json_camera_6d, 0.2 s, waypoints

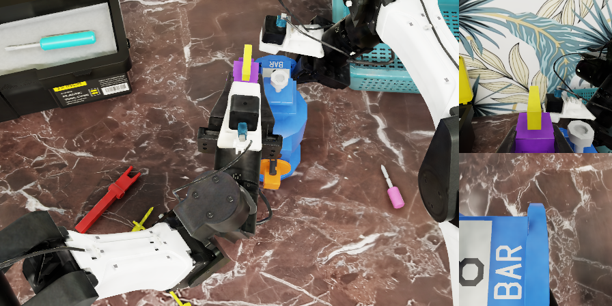R 106 -122 889, -53 32 79, 6 -91 41, 9. L 19 -89 715, 9 -96 27, 100 10 1, 32. Camera 857, -1 -41 -91
{"right": {"position": [0.106, -0.122, 0.889], "rotation": [-0.848, -0.265, -0.459, 0.059, -0.908, 0.414], "gripper": 0.009}, "left": {"position": [0.019, -0.089, 0.715], "rotation": [0.035, -0.265, -0.964, 0.995, 0.098, 0.009], "gripper": 0.032}}

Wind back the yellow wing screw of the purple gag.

{"right": {"position": [0.107, -0.123, 0.890], "rotation": [-0.841, -0.266, -0.472, 0.053, -0.907, 0.417], "gripper": 0.000}, "left": {"position": [0.014, -0.099, 0.695], "rotation": [-0.018, -0.227, -0.974, 0.997, 0.068, -0.035], "gripper": 0.000}}
